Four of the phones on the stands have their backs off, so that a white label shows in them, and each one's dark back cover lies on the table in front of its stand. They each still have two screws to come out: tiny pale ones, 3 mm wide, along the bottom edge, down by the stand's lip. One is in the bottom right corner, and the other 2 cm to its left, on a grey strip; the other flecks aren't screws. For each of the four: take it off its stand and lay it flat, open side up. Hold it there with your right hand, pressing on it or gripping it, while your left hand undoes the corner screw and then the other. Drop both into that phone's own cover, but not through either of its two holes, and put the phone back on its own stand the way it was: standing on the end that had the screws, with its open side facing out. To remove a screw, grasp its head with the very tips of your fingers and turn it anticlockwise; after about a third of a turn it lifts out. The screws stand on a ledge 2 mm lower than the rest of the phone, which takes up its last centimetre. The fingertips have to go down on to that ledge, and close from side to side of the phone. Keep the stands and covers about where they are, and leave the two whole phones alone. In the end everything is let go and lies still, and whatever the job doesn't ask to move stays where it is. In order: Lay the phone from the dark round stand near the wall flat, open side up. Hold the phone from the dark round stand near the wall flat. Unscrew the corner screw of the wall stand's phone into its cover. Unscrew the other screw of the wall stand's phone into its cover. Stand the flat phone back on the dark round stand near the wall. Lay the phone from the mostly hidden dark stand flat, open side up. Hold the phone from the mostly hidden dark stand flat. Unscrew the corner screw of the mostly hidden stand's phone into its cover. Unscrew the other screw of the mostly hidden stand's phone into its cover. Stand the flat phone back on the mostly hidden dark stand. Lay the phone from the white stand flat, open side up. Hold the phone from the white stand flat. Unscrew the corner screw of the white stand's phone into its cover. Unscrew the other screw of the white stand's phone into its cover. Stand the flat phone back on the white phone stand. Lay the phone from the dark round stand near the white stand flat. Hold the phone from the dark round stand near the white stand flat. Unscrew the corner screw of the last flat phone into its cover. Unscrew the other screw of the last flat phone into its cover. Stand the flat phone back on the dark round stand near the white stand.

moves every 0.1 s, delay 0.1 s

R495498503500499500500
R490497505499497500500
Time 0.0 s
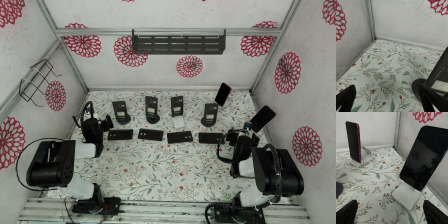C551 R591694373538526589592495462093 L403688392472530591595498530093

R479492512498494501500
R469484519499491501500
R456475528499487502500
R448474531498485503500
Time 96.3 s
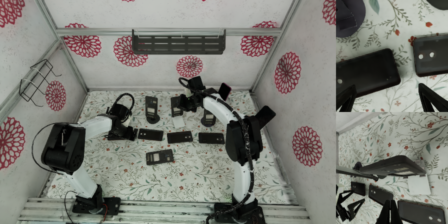C551 R509681403450577540584554501001 L440710377508595530596500473092

L548491468491534511500
L555495461489540515500
L561501455486546518500
L563505451484549521500
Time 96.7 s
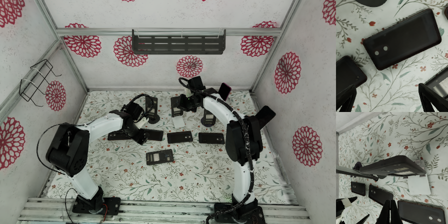C551 R509681403450577540584554501001 L459706370510597521580505440092

L557506452484546521500
L550504454485543521500
L537503460486536519500
L528502465488530518500
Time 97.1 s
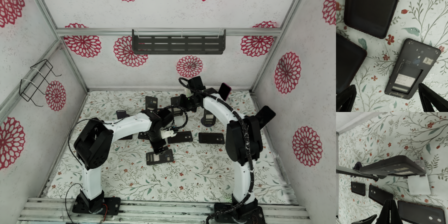C551 R509681403450577540584554501001 L484706357501600505540504408092

L514505474491521515500
L504508481494514512500
L495511488497508509500
L493511493499504507500
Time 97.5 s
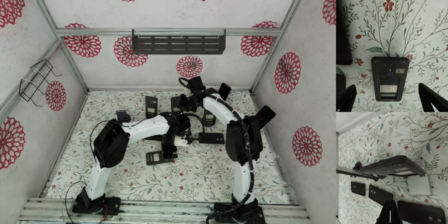C551 R509681403450577540584554501001 L495708350492600499517500401092

L493508497500502505500
L492507498499501505500
L492507497499501505500
L492506497499501504500
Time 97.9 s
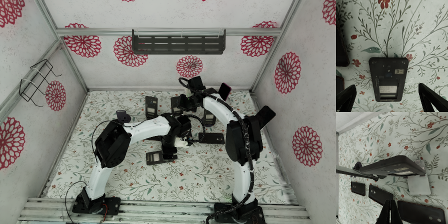C551 R509681403450577540584554501001 L494709350491600499516501401092

L493505497499501504500
L492505497499500504500
L493505497499500504500
L494505497499500503500
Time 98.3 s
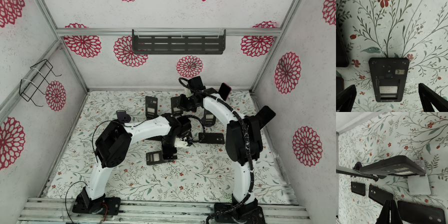C551 R509681403450577540584554501001 L494709350490599499515501401092

L494504497
L495502497
L497501498
hold
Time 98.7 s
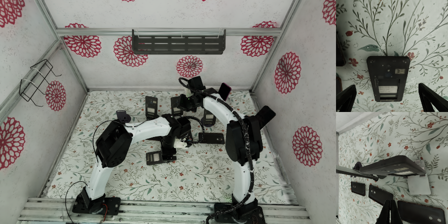C551 R509681403450577540584554501001 L493710350488599499515501401092

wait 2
L502505501
L505511502501500499500
L505518502
L505522502
L505518502501500499500
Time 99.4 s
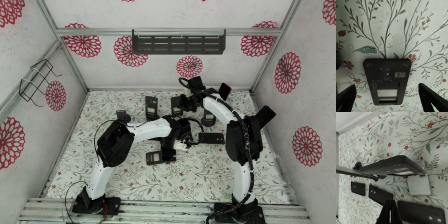C551 R509681403450577540584554501001 L492713349487599498515500401092

L506513503
L506507504
L505503503
L505501502
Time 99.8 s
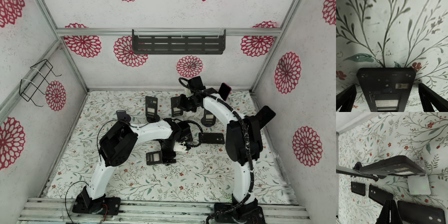C551 R509681403450577540584554501001 L492718349486599497515500401092

L505501502
L504501502
L504501502
L503501501
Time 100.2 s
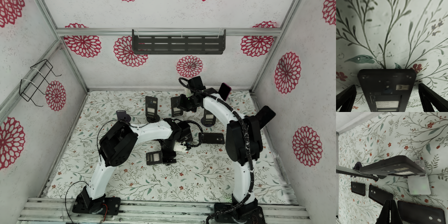C551 R509681403450577540584554501001 L493718350487599498515500401092

L502500501
hold
hold
hold
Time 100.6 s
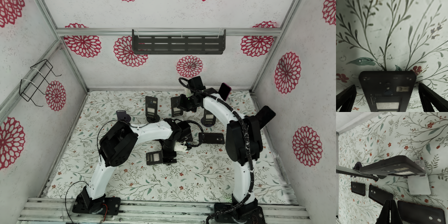C551 R509681403450577540584554501001 L493718350487599499515501401092

R500500500500500500540 L500500500500500500460
R500500500500500500540 L500500500500500500460
R500500500500500500540 L500500500500500500460
R500500500500500500540 L500500500500500500460
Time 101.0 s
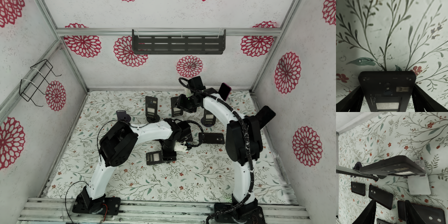C551 R509681403450577540584554501045 L493718350487599499515501401070

R500500500500500500540 L500500500500500500460
R500500500500500500523 L500500500500500500460
R500500500500500500508
hold
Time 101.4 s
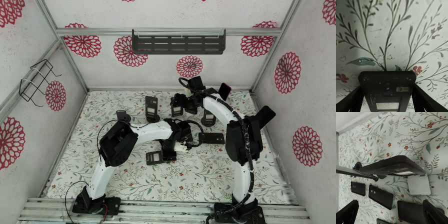C551 R509681403450577540584554501091 L493718350487599499515501401070

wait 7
L500494500
L500487500
R500499502503501499500 L499474500
R501497505506502498500 L498461501501499499490
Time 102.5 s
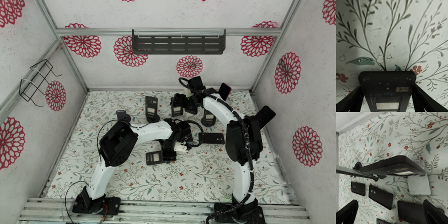C551 R509681403450577540584554501092 L493718350487599498515500401070

R502495508512502495500 L496452512508494493490
R503494510517503493500 L493446522515490487490
R502489509523503491500 L483441535524482479490
R499477510529502490500 L473442548531475473490
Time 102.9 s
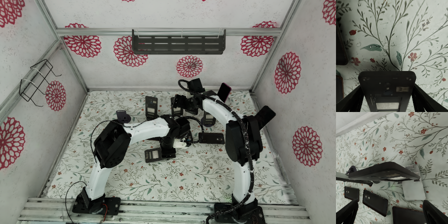C551 R511685405456577546587549502092 L492708351491600504518505402070

R499468511534502489500 L463445556536470470490
R499464512536503489500 L461444561540468467490
R501466511537503489500 L460442563542467465490
R501468511536503489500 L460439564543467464490
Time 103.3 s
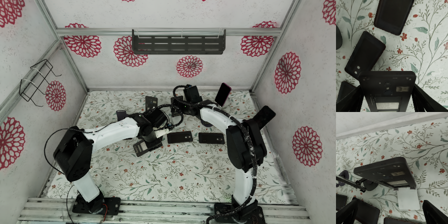C551 R510684405465569563592536512092 L475696362508594532548524416070

R502469510536503489500 L458434565545467463490
R501467509536504489500 L457430564546467463490
R500467506533503490500 L454427561547467463490
R500467504531503491500 L452423559548467463490
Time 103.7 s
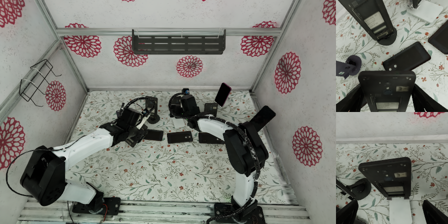C551 R510685405473555579596518520092 L457687376515574566580530448070

R501469503527503494500 L451426554547469465490
R501473501523502495500 L451428549546471468490
R501478501518502497500 L458437543540475474490
R501482500514502498500 L463446539534479478490
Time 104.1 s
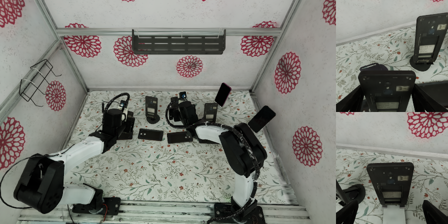C551 R510684405477542588597506522092 L442680387506550587596521482070

R501486499511502499500 L473464534524485485490
R501491498508502499500 L477478529516489489490
R501493498506501499500 L485484524511493493490
R501494498505501500500 L491482523510496495490
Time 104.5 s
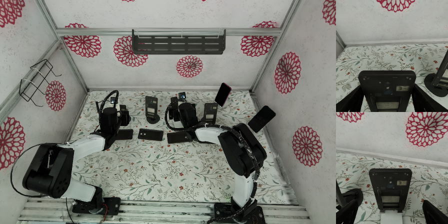C551 R510681406479535591598501522092 L432680397493538592599510503070

R501495498504501501500 L496474521511498496490
R501496497504501501500 L498467521513499496490
R500497497503501501500 L499462519514499495490
R500496498503501501500 L500461517514499495490
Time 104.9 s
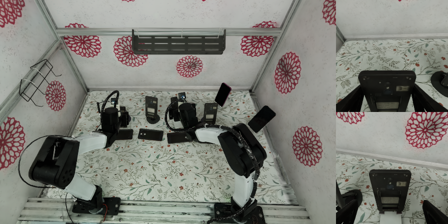C551 R510681406480533592598500522092 L430685399491542591599510505070

R499494499 L501462515514500496490
R500495500 L500463514514500496490
R500497500 L500463513513500496490
L500463513513500496490
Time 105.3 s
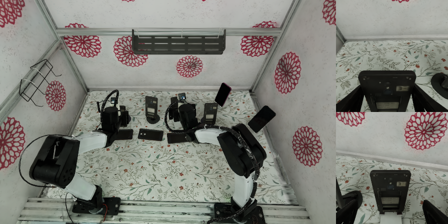C551 R510680406480531593598500521092 L430685400491541591599510505070

L501466512512500496490
L502473508510500497490
L501482504507500498490
L500488501505500499490
